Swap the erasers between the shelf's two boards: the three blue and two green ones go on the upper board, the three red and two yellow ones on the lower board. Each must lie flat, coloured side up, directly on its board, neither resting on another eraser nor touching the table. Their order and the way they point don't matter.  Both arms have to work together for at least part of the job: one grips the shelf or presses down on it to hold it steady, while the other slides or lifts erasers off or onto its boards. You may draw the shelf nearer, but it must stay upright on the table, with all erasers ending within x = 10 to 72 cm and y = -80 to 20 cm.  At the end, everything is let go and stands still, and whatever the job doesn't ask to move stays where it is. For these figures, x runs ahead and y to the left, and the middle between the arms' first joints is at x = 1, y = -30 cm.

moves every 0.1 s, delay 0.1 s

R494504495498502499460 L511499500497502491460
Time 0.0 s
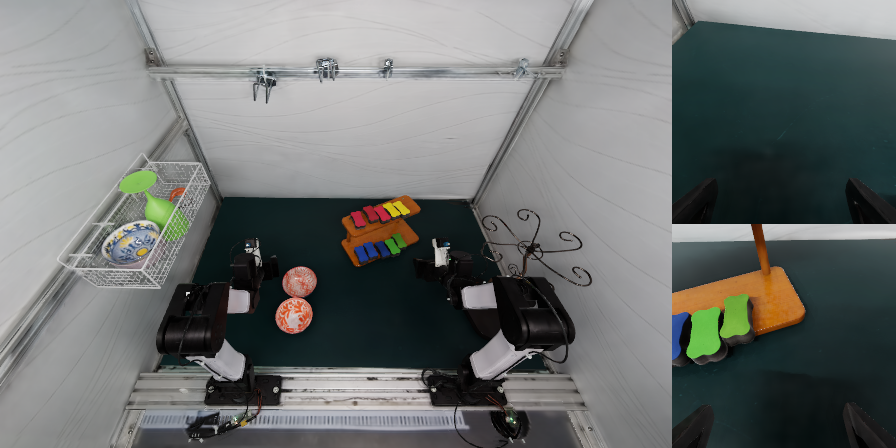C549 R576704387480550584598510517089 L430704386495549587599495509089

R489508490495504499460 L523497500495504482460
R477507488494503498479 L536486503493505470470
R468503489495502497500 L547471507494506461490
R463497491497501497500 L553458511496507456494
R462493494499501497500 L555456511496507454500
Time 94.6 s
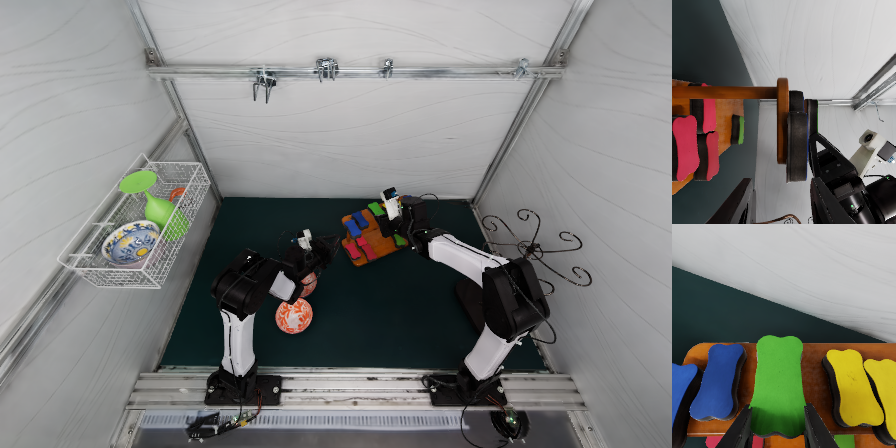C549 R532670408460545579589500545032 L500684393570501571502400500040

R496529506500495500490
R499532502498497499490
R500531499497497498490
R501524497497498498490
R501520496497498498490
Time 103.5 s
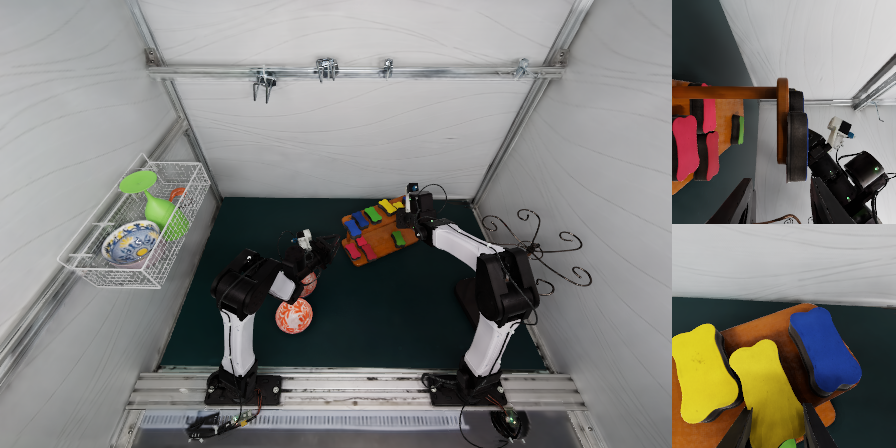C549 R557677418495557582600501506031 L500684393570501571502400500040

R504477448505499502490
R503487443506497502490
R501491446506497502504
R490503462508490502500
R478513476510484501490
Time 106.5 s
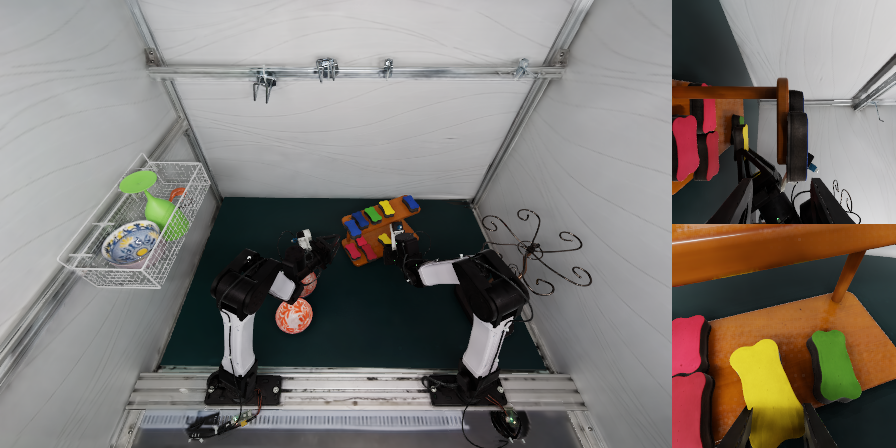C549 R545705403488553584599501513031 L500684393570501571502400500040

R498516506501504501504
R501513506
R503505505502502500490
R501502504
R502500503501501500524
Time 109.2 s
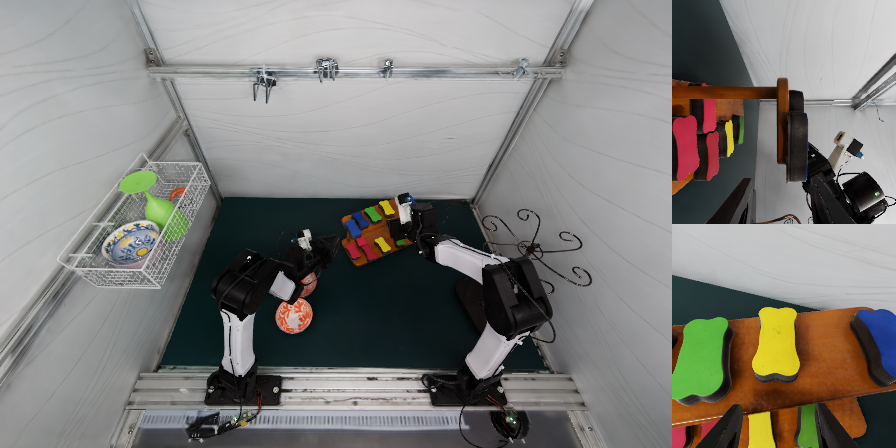C549 R546678410472548583595500532049 L500684393570501571502400500040

R497497499
R497497499
R497497499
R498497499
R498498499
hold
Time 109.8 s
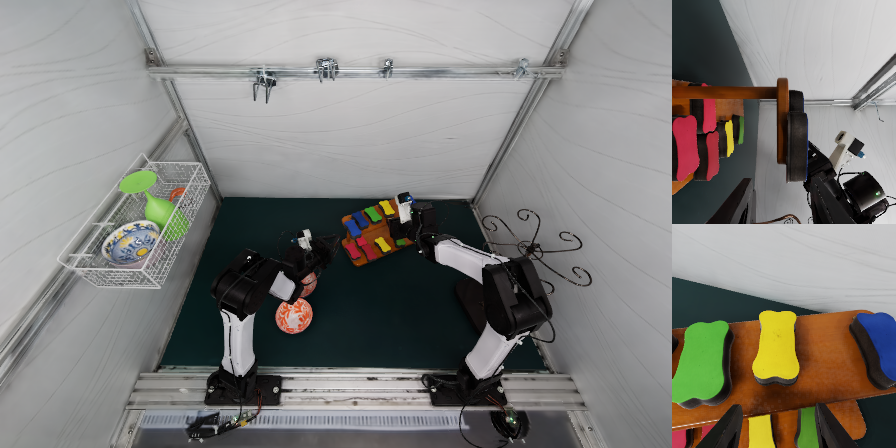C549 R546677411472547583595500532049 L500684393570501571502400500040

hold
R496502504498501502500
R492504510497502503500
R490506517497502502500
R488511519
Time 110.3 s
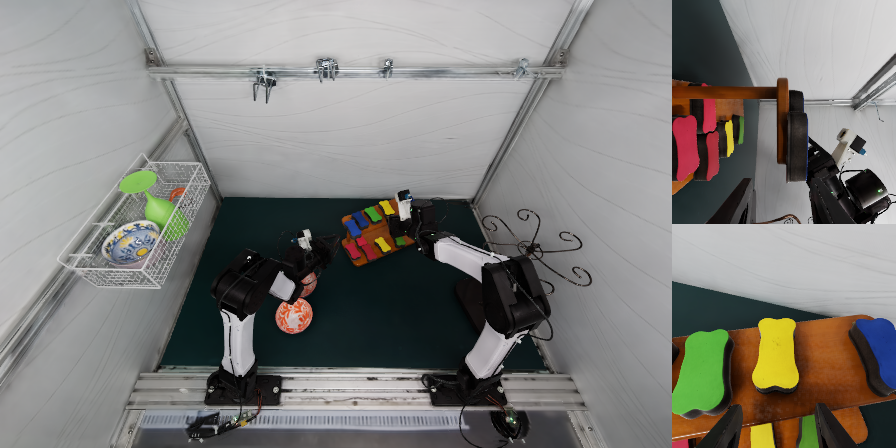C549 R545676413472547584595502531049 L500684393570501571502400500040

R490512515498499499500
R492509512500498498500
R495506507
R495504504
R496504502
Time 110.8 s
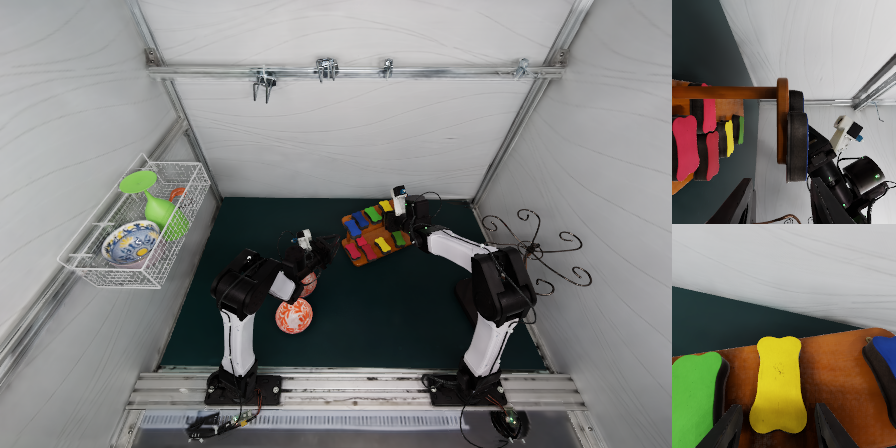C549 R543678419472548583595503531049 L500684393570501571502400500040

R497504501
R497505501
R497505501
R497504501
R497502501
R498499500
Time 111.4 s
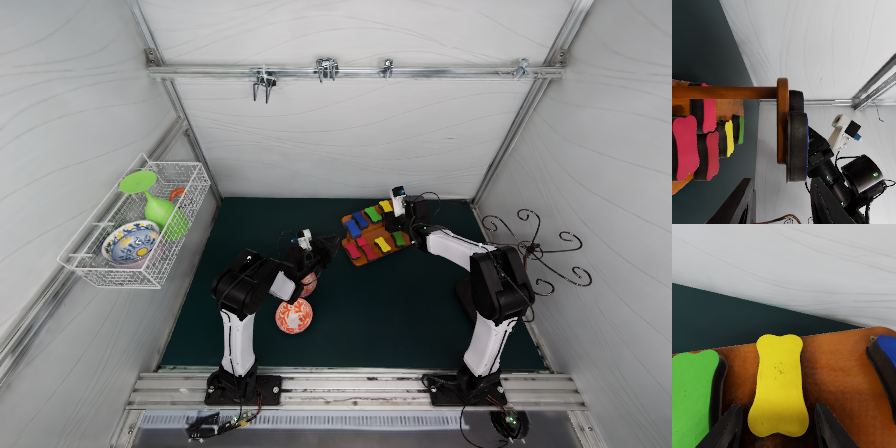C549 R542679419472549583595502532049 L500684393570501571502400500040

R498497500
R499498501
hold
hold
hold
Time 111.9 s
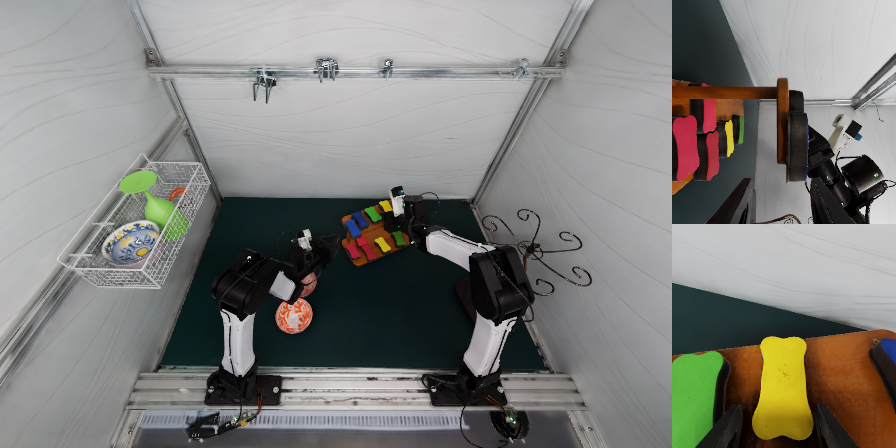C549 R542679419471548583595501532049 L500684393570501571502400500040

hold
R500500499500500500475
R500500499500500500475
R500500499500500500487
R500500499500500500495
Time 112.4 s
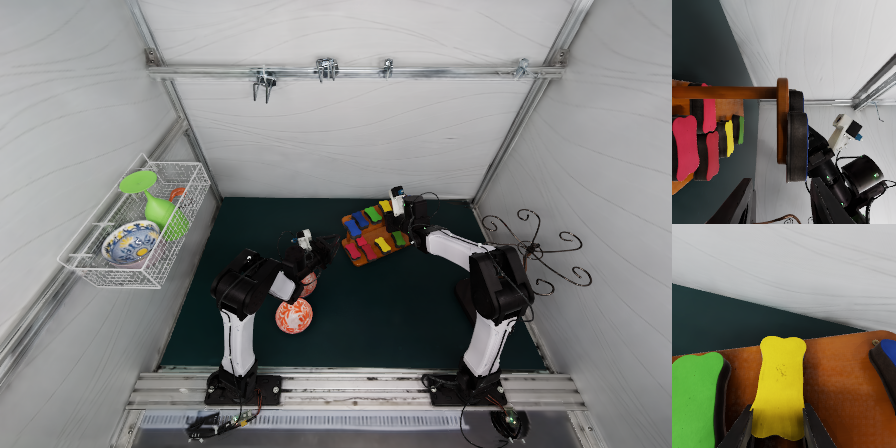C549 R542679419471548583595501532030 L500684393570501571502400500040

R501500500500500500495
R501500500500500500495
R503493496499501500505
R506486493498502500500
R510482485
R513478476497501500500
R513475463501498501500
R513479452504496501500
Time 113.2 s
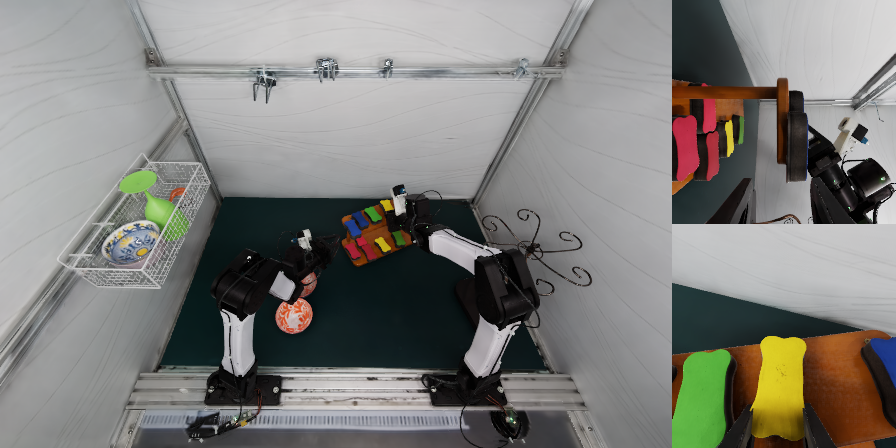C549 R543674416471548583595501532030 L500684393570501571502400500040

R516492438503495500500
R516497432503494499500
R517506439505492500500
R516512449508490501500
R516529461508488501500
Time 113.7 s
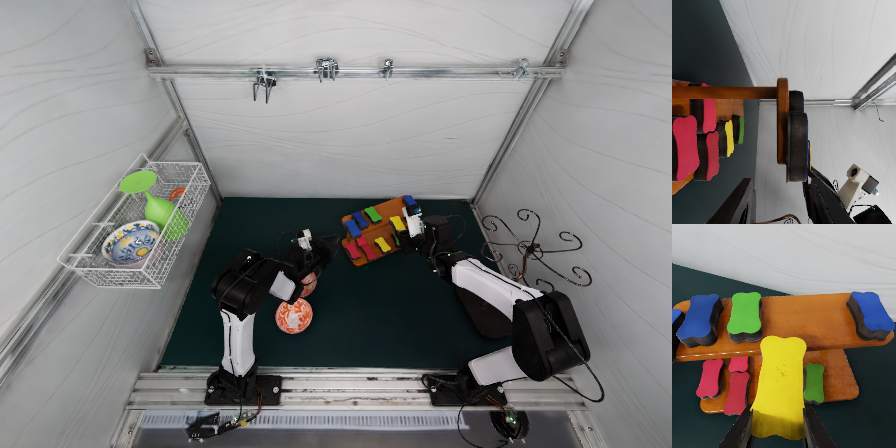C549 R548673391466545582592500539030 L500684393570501571502400500040

R517540467508488501500
R512545479507490500500
R507544488506491501500
R497535502506493501500
R493531508505495501500
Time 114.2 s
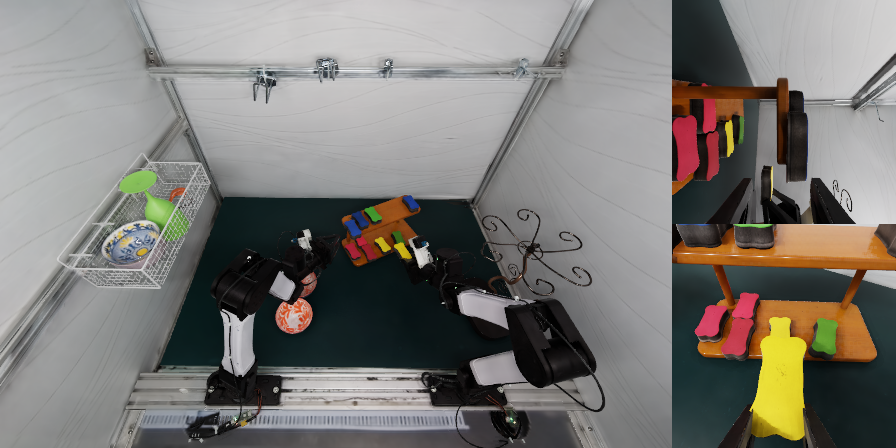C549 R554695379458545578588499548030 L500684393570501571502400500040

R494523509502499501500
R499521507498502501500
R500511503498502501500
R502504502
R501498502
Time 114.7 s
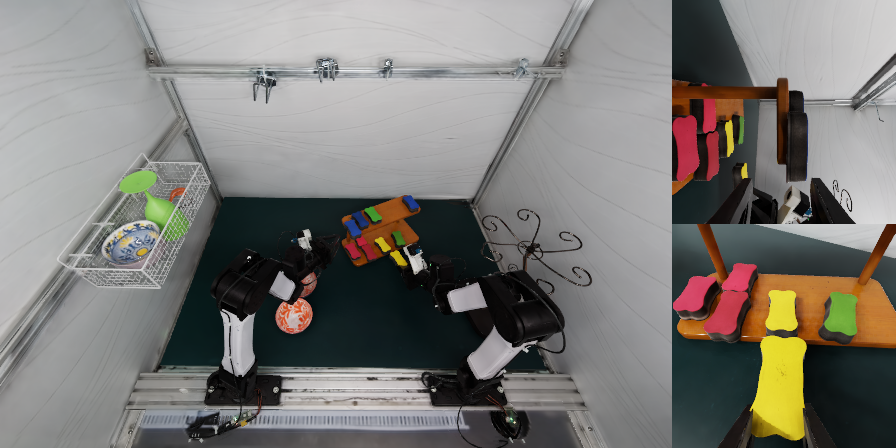C549 R554706381457548577587500549030 L500684393570501571502400500040

R501497502
R501498501
R501499501
R501499501
hold
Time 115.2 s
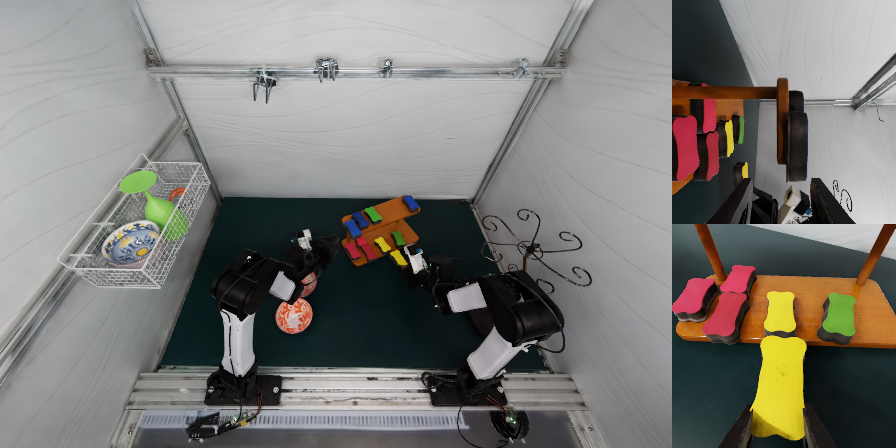C549 R554706382457547577587500549030 L500684393570501571502400500040

hold
hold
R497500506503497500500
R493500512506494501500
R489508515504493500500
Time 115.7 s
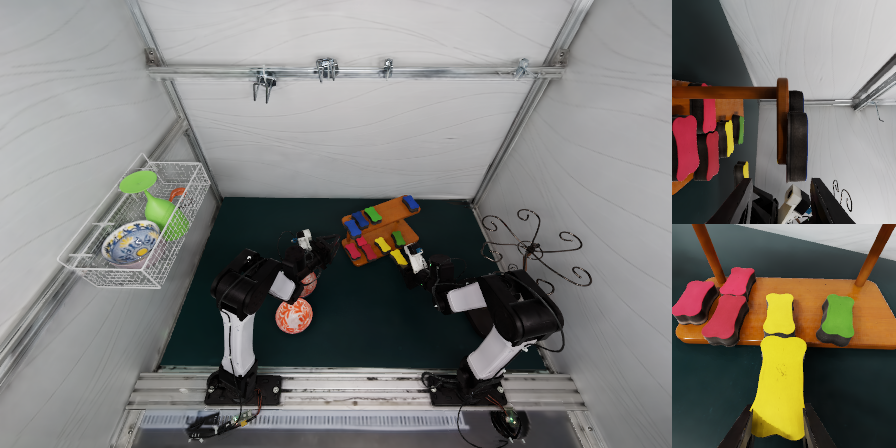C549 R553706383457546577587501549030 L500684393570501571502400500040

R486514514502493499500
R489515514498498499500
R493516514494502499500
R492512515494503499500
R492511516494503499500
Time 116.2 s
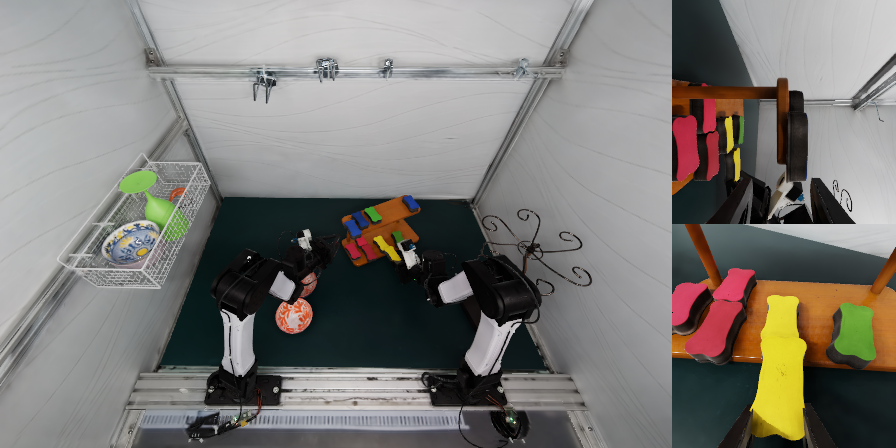C549 R549709391454546576586501551030 L500684393570501571502400500040

R491513515494502499500
R490514514494501499500
R490514513495500499500
R490513513495500498500
R492513510496500498500
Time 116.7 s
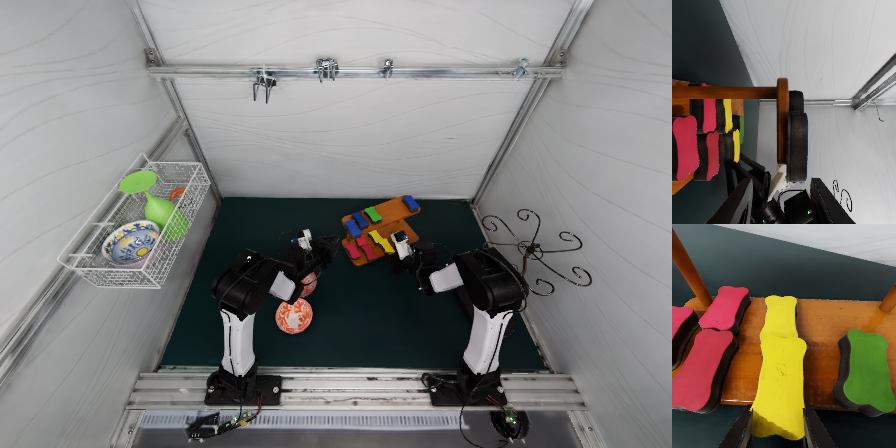C549 R544710398455546577587501550030 L500684393570501571502400500040

R494513508496500499500
R497514503496500499500
R498514499496500499500
R499512497496500498518
R500511497496500498518
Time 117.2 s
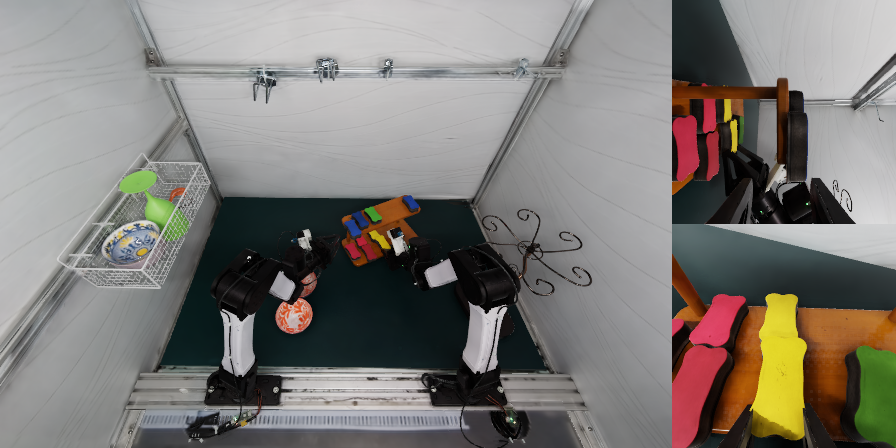C549 R542710402455546577587501550032 L500684393570501571502400500040

R500510497496500499512
R501511497496500499500
R501511496496500499500
R501510496497500499500
R504501489500497499500
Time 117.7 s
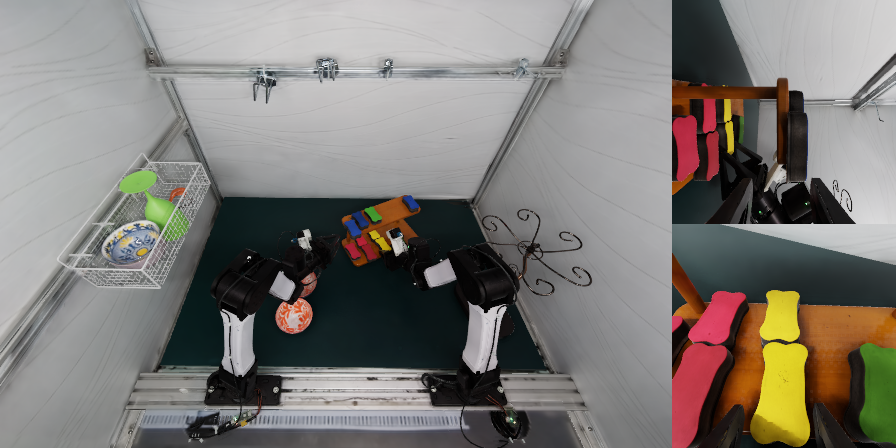C549 R542712402455547576587502550047 L500684393570501571502400500040

R508491482504494500500
R516488476504497500500
R521482474505499500500
R526480485504521502500
R529479494505540505500
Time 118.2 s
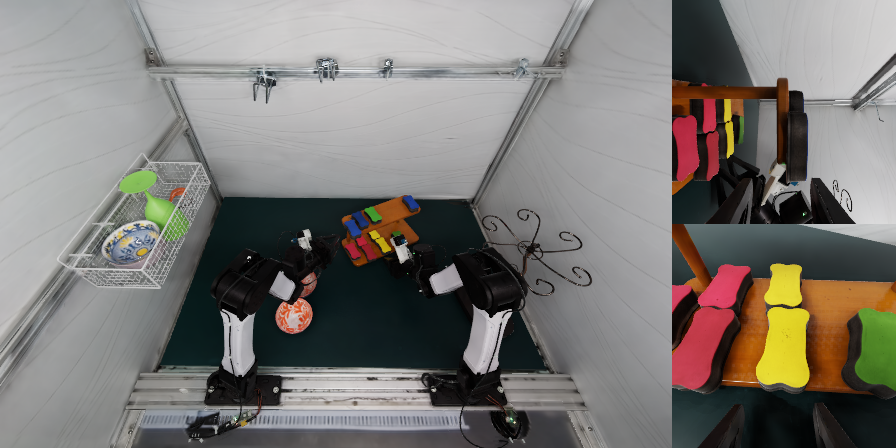C549 R547713394457550575588502548047 L500684393570501571502400500040

R527483499504550504500
R527486499503551503500
R533486504503539502500
R537485509503527501500
R528485520505511501500
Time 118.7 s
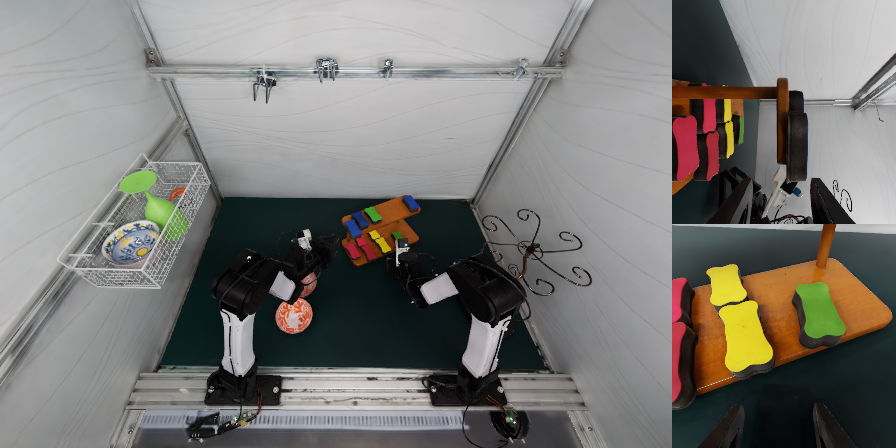C549 R551712393492550586600502508047 L500684393570501571502400500039

R518487528505500500500
R511493527504499500500
R506502520501500500500
R503503510
R502500505
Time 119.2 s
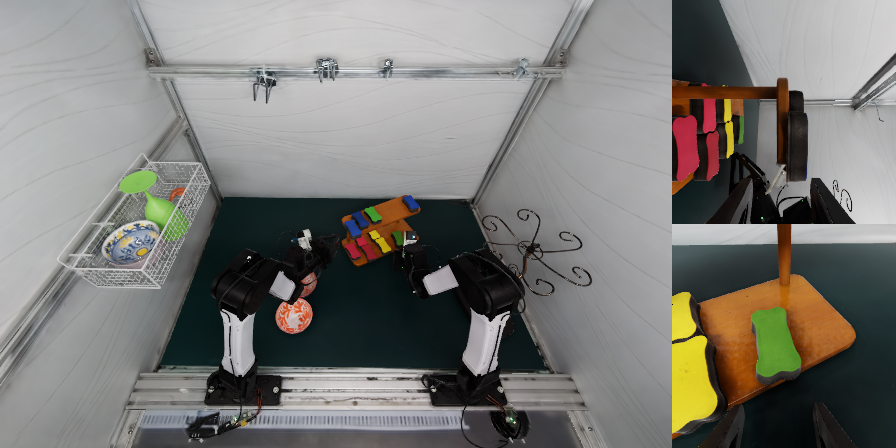C549 R558711401499548587600503500047 L500684393570501571502400500039

R502497503
R502497502
R502498502
R502497502
R501497501
R501497501
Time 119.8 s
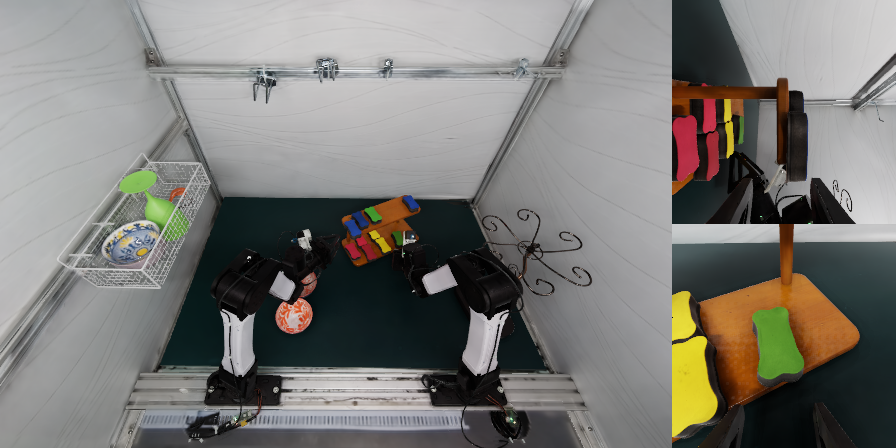C549 R558711401498549587600503500047 L500684393570501571502400500039

R501498501
R501498501
R501497501
R500497501
R500498501
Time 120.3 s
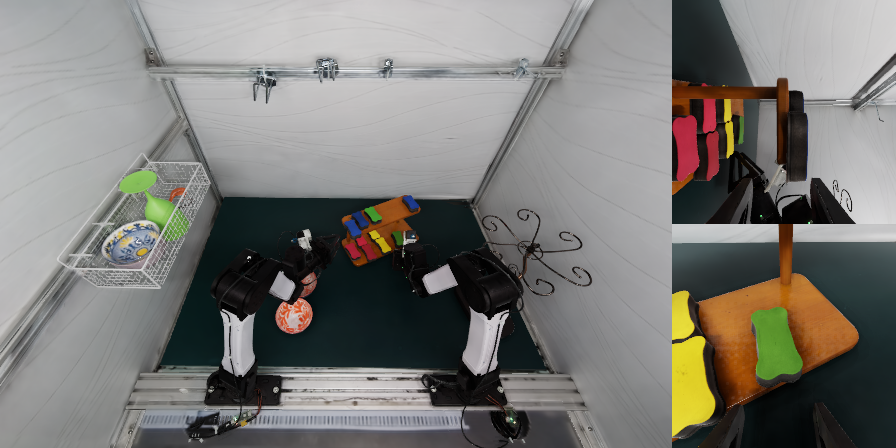C549 R558711402498549587600502501047 L500684393570501571502400500039

R500498501
R500498501
R499500507500499499500
R499503513499498498500
R499505520499498498500
R500512520497499497500
R501514514497500498500
R501512510498502499500
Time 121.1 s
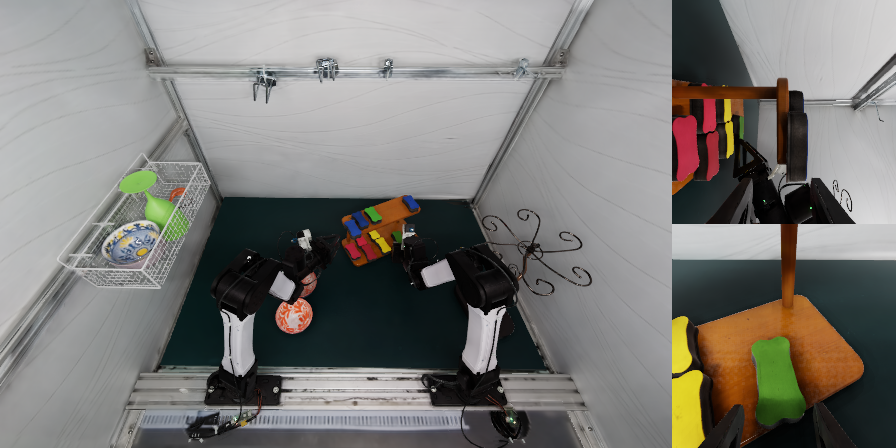C549 R558709409498545589600502502047 L500684393570501571502400500039

R502510504
R502509502
R503508499
R503509499
R503509499
R503509499
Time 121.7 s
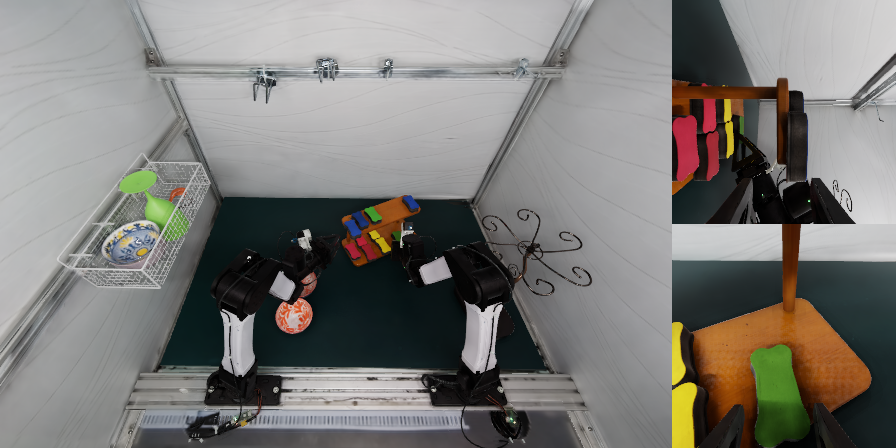C549 R557710411498545589600502502047 L500684393570501571502400500039

R503507499
R502504499
R502502499
R501502499
hold
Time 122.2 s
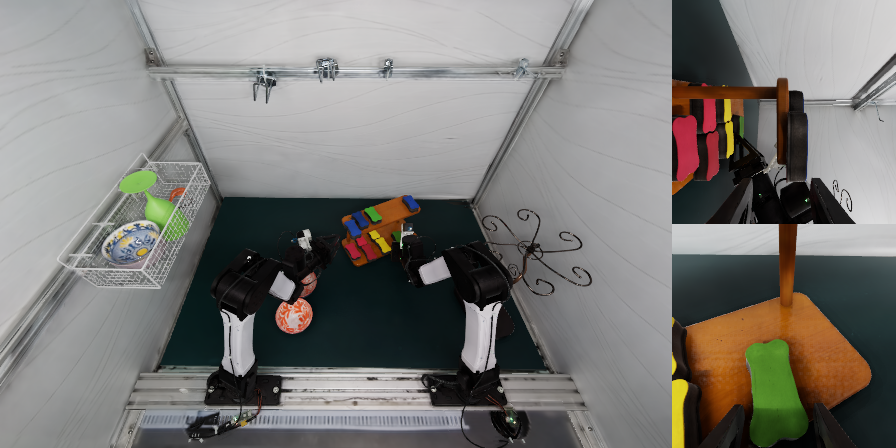C549 R558712411499547589600501501047 L500684393570501571502400500039

hold
hold
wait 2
R500500500500499500477
R500500500500499500477
R500500500500499500487
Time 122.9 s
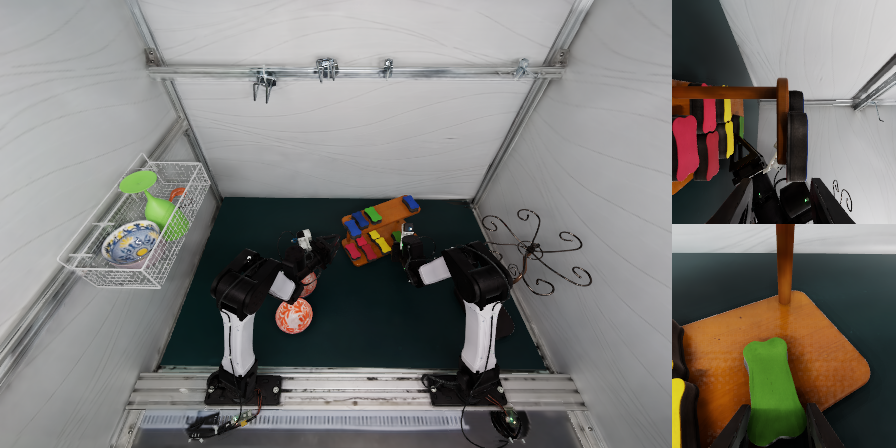C549 R558712411500547588600501500033 L500684393570501571502400500039

R499500500500499500495
R499500500500499500495
R499500500500499500495
R500497493498499500505
R500494486496499499500
R502483477496501499500
R503471469497502500500
R505463456497502500500
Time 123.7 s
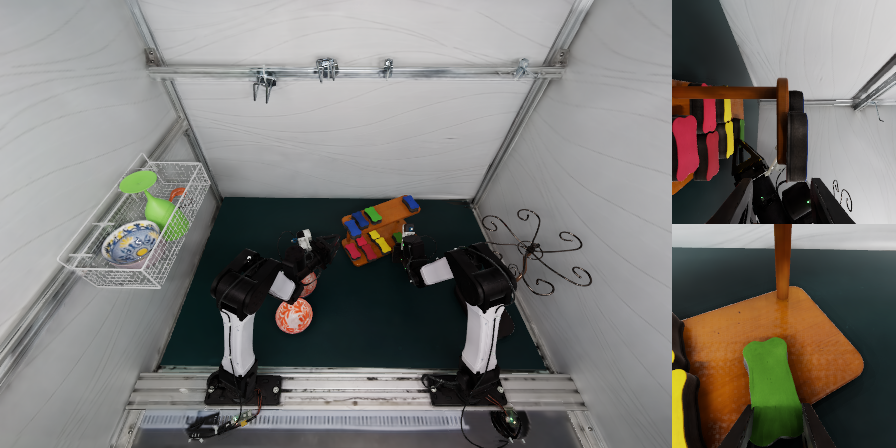C549 R559710408500550587600500500029 L500684393570501571502400500039

R503459446497501499500
R494448451496494498500
R486439463495488497500
R485434478496488497500
R483435485497488498500
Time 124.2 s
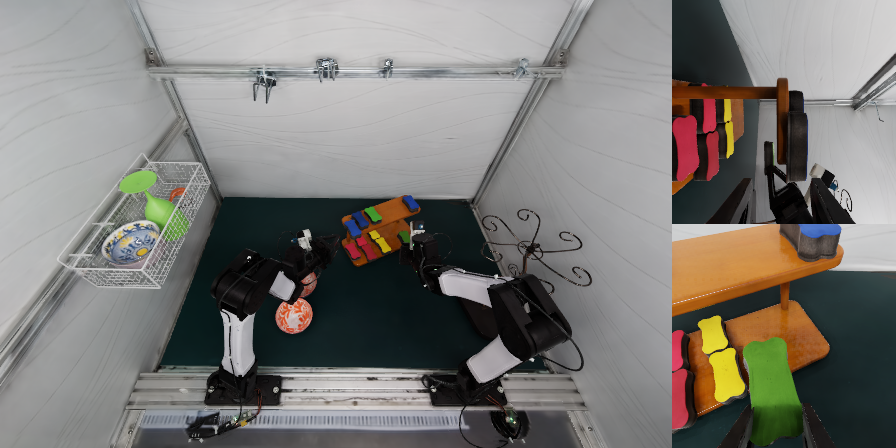C549 R558685394495549587600501505029 L500684393570501571502400500039

R483450503498491498500
R484466517498493499500
R482481535498495499500
R482491548499497499500
R483495549502498500500
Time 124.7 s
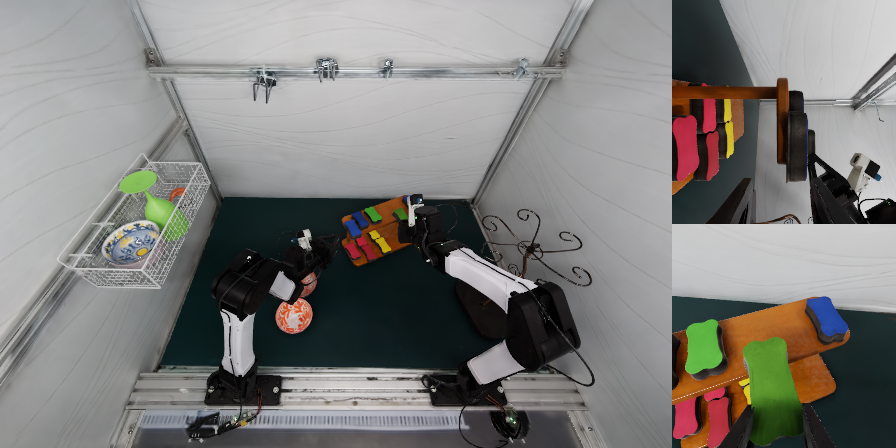C549 R551669402489548587599501512029 L500684393570501571502400500039

R486493545505499501500
R491497529504500501500
R495499519503500501500
R497496509
R498492506503500501500
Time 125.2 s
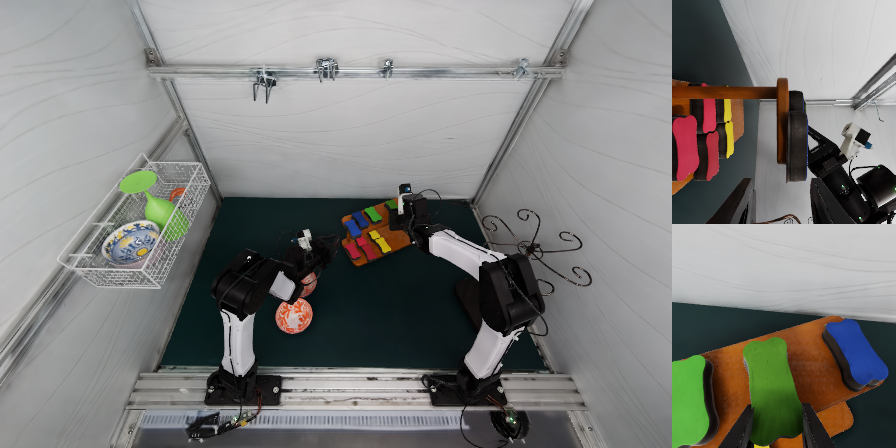C549 R548673415489550586599501512029 L500684393570501571502400500039

R498488505504500501500
R498487505504500501500
R498488504504500501500
R498489504504500501500
R498490503503500501500
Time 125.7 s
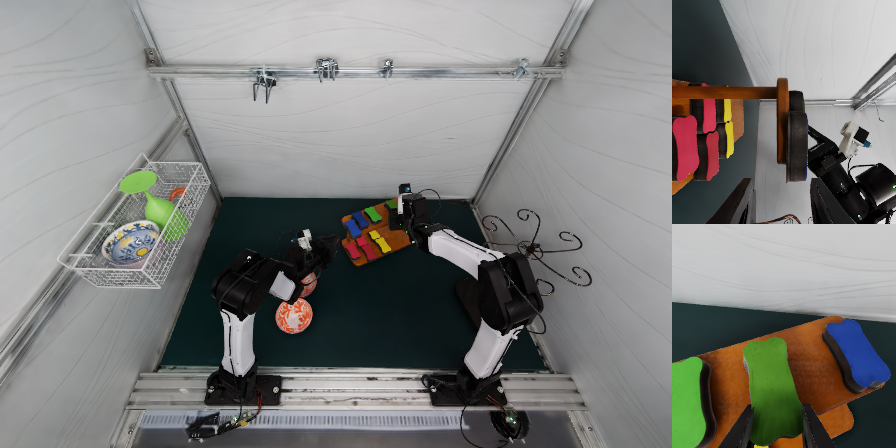C549 R548673416489549586599501512029 L500684393570501571502400500039

R499492502
R499495501
R499498500
hold
hold
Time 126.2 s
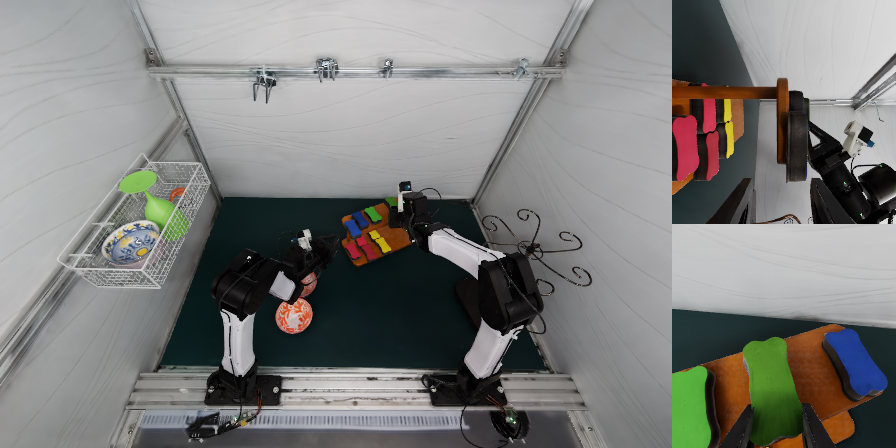C549 R547671417489547587599501512029 L500684393570501571502400500039

hold
R503505502501502500500
R504510505502505500500
R503518507501504500500
R503528506
R504531503
R503528500497501499500
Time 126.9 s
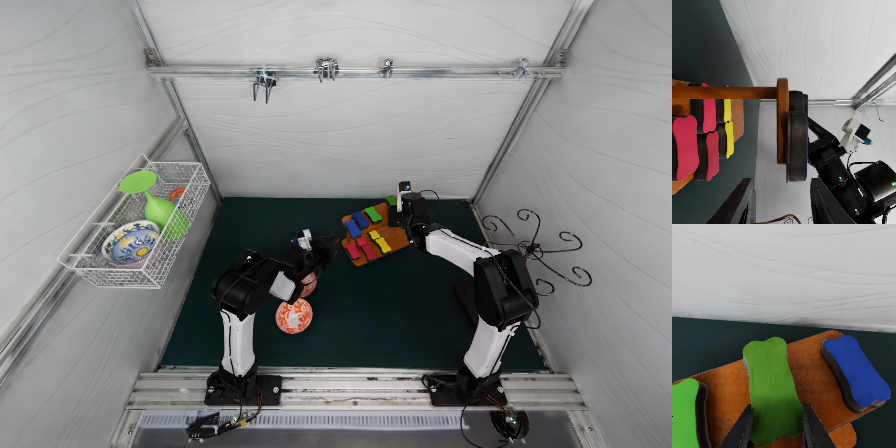C549 R548673420491544589599501510029 L500684393570501571502400500039

R503522498497500499500
R503518497497500499500
R503516496497500499519
R503517495496500499519
R503517495496500499512
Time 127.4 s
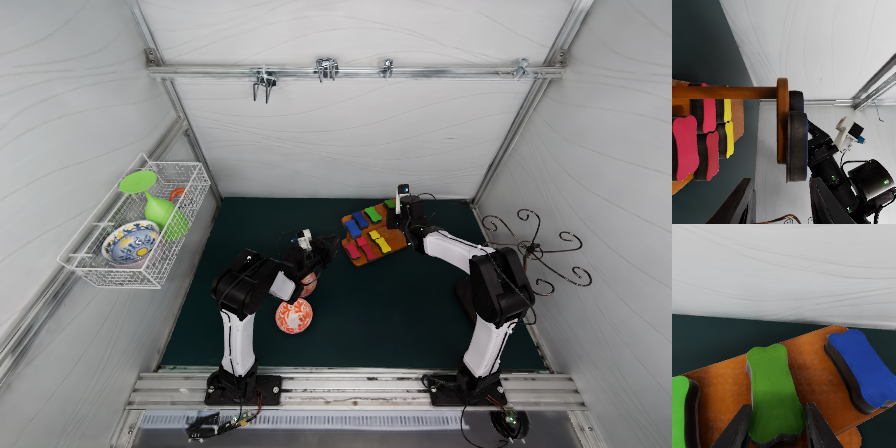C549 R547675420491544589599501510041 L500684393570501571502400500039

R503517495496500499500
R503517495496500499500
R503517495496500499500
R501508489497501500500
R498497483499501501500
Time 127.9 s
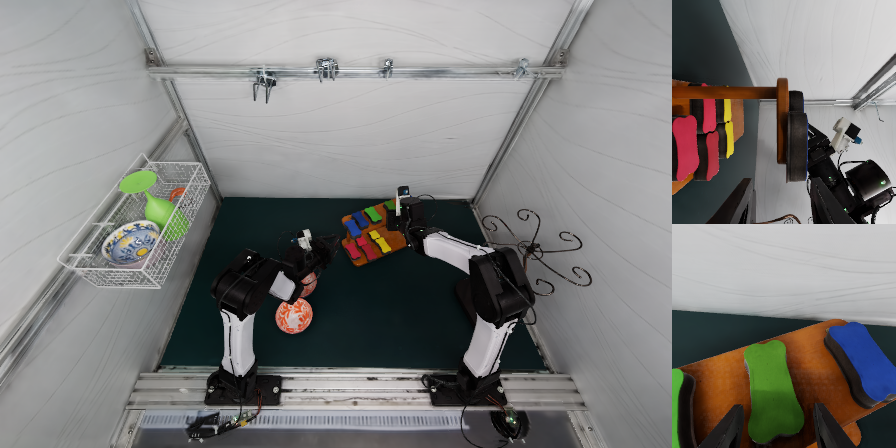C549 R548678419491546588600500510047 L500684393570501571502400500039

R499492472
R503488462499501501500
R503487452498501500500
R504486449
R505486451
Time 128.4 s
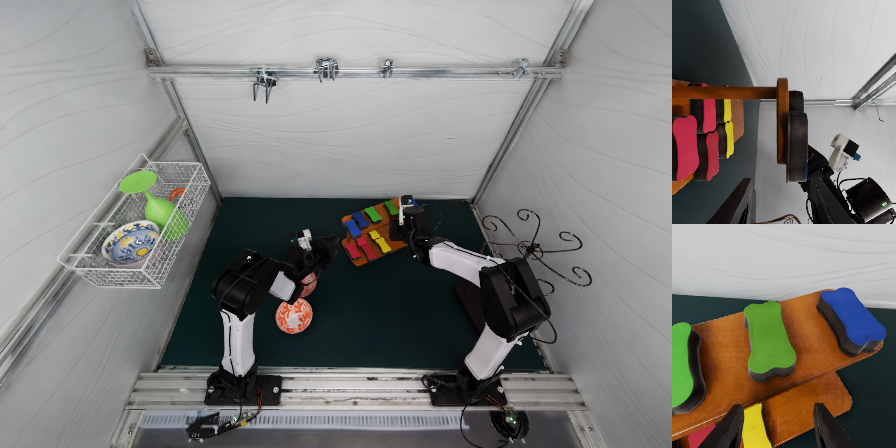C549 R550679408492549587600501509047 L500684393570501571502400500039

R505487456499501500500
R501485471501500500500
R498485482502498500500
R497490489
R498494492
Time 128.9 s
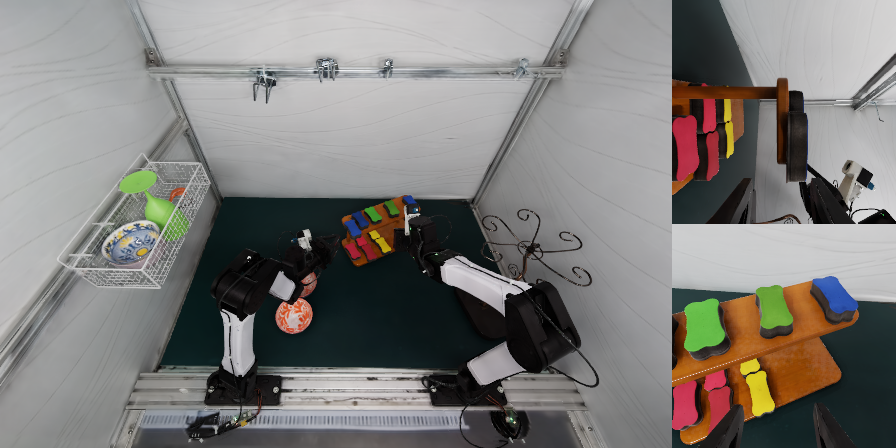C549 R551674396491547588599501510047 L500684393570501571502400500039

R498494493
R497493494
R497493494
R497493494
R498494495
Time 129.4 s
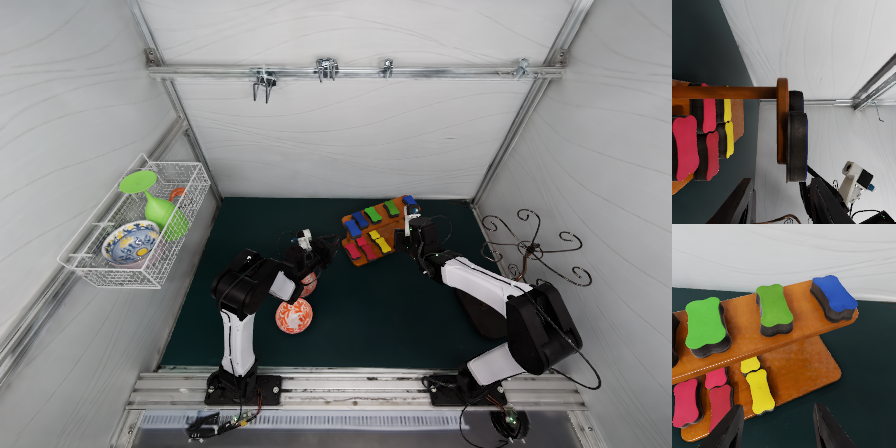C549 R550674395490547588599501510047 L500684393570501571502400500039

R499497497
hold
R500502499
hold
hold
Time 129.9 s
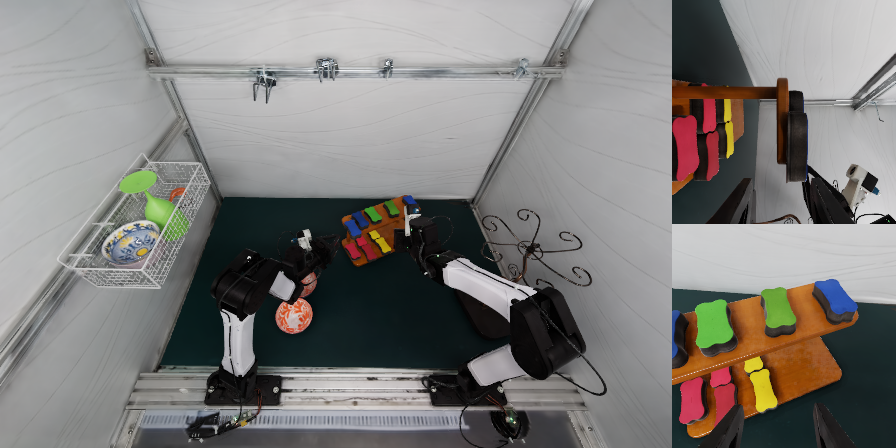C549 R550673394490547588599501511047 L500684393570501571502400500039

hold
hold
hold
hold
hold
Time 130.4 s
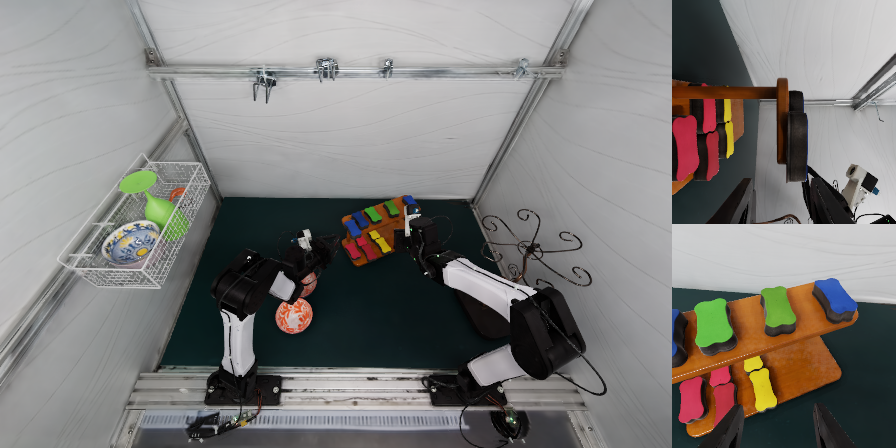C549 R550673394490547588599501511047 L500684393570501571502400500039

hold
hold
hold
hold
hold
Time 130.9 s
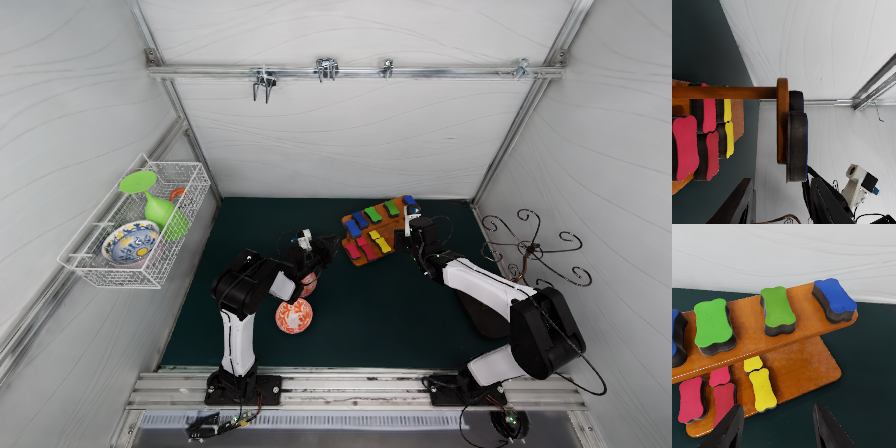C549 R550673394490547588599501511047 L500684393570501571502400500039

hold
hold
hold
hold
hold
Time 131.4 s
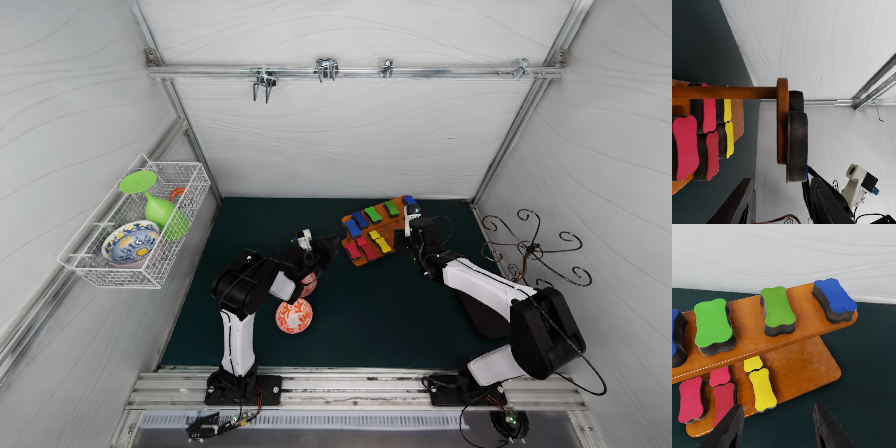C549 R550673394490547588599501511047 L500684393570501571502400500039

done
